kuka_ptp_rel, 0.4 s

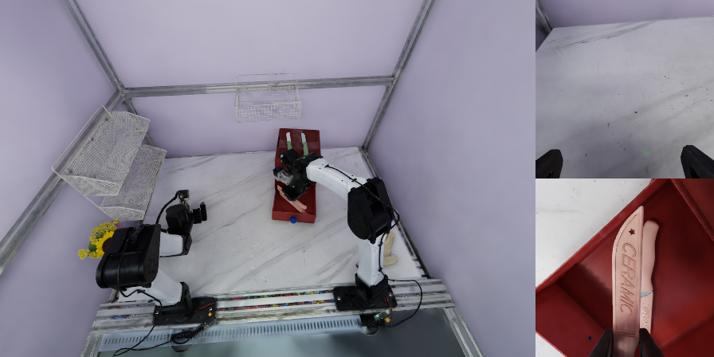R joints 28 114 94 -58 -2 -12, 374 -99 100, 15 13 -98, 64 -77 -1, 18. L joints 4 92 20 46 -2 4, 380 326 73, 90 8 -43, 5 -100 -7, 89. Camera -126 19 847, 63 -3 -78, -7 -100 -2

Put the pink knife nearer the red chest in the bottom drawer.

R: PTP_REL {A1 -1.29, A2 -0.20, A3 -1.11, A4 -0.18, A5 0.03, A6 -0.61}
R: GRIP(0.0)
L: GRIP(90.2)
